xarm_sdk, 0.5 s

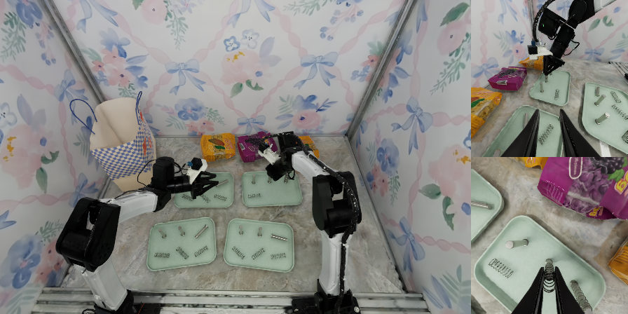R 486 -192 69, 36 31 -88, 63 -78 -1, 16. L 399 34 159, 28 -93 -25, -95 -30 1, 30. Camera -103 -56 878, 64 1 -76, -3 -100 -3
right.set_servo_cartesian([486.1, -192.2, 68.6, -179.1, -28.6, 38.6])
right.set_gripper_position(149)
left.set_servo_cartesian([398.6, 33.8, 158.6, 176.9, -75.6, -69.7])
left.set_gripper_position(273)

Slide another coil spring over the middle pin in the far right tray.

right.set_servo_cartesian([484.1, -192.4, 51.2, -179.3, -28.4, 39.5])
right.set_gripper_position(0)
left.set_servo_cartesian([398.5, 33.9, 158.4, 176.3, -75.6, -69.1])
left.set_gripper_position(283)
